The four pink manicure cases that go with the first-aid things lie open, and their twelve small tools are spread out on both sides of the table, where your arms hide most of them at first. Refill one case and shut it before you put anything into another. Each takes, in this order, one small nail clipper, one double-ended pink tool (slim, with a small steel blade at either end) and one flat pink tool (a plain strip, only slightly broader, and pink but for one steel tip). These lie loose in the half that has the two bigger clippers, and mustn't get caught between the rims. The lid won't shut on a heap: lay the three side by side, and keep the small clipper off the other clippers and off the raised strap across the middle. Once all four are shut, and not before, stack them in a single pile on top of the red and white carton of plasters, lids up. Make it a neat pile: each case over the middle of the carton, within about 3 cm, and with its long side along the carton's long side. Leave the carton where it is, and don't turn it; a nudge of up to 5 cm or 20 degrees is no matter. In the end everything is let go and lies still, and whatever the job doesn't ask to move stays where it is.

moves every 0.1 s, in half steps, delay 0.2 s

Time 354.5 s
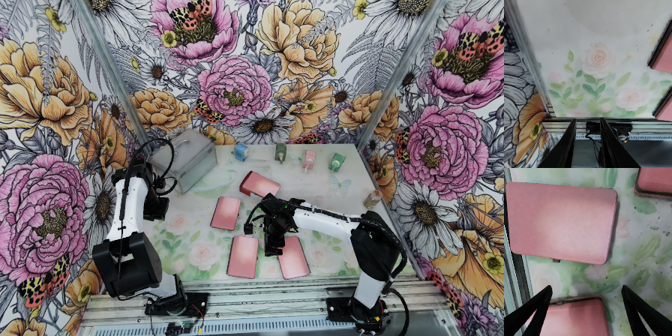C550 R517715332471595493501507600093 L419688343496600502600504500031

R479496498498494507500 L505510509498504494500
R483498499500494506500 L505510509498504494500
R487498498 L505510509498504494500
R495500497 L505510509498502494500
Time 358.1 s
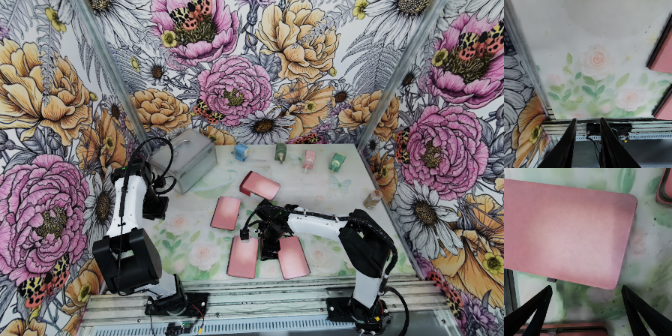C550 R513722330468594492496508600093 L419689345498600502600502498031

R497502490
R491502480
R488502475
R486500471
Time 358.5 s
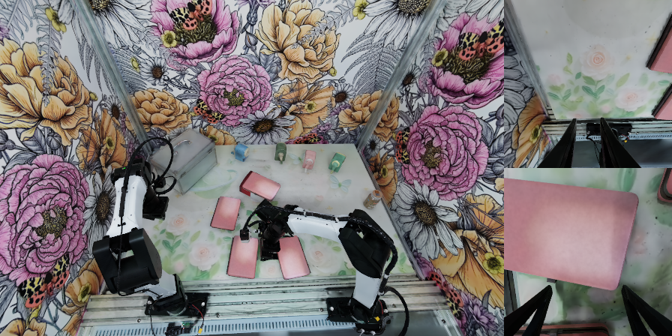C550 R513723330468594492497508600093 L419689345498600502600502498031

R487500479
R485500486
R481500492
R473500494
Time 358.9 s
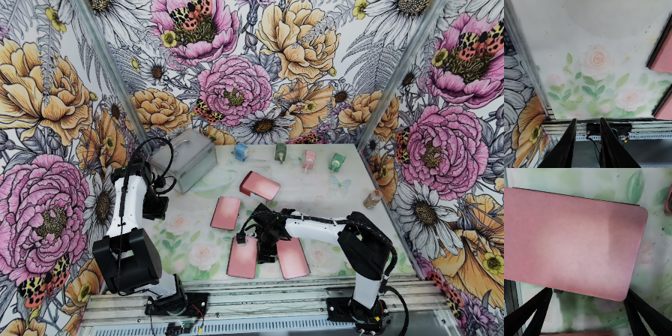C550 R510723327468594494496505600093 L419689345498600502600502498031

R477498495
R483498499
R490498503494500502490
R491498505495500504490
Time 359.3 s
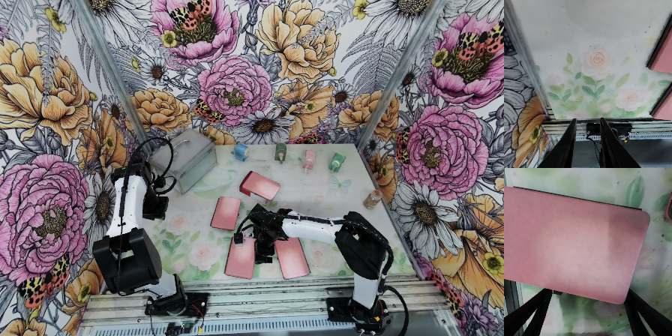C550 R508723327469595494497505600093 L419689345498600502600502498031

R491498505495500504481
R493498504495500504485
R492498502495498504486
R492498501495498504486
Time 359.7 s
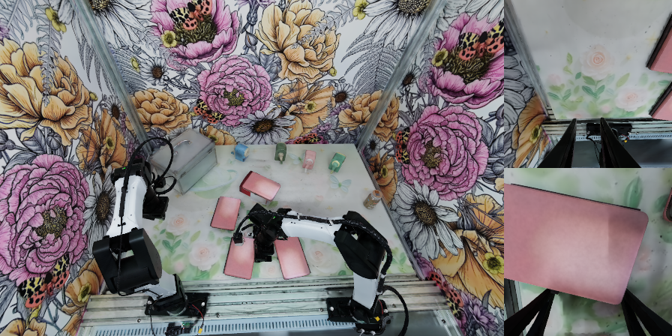C550 R507723328469595494497505600086 L419689345498600502600502498031

R489498499495498504486
R491498499495498504490
R492498501495498504490
R491498499495498504490
R491498499
R491498499
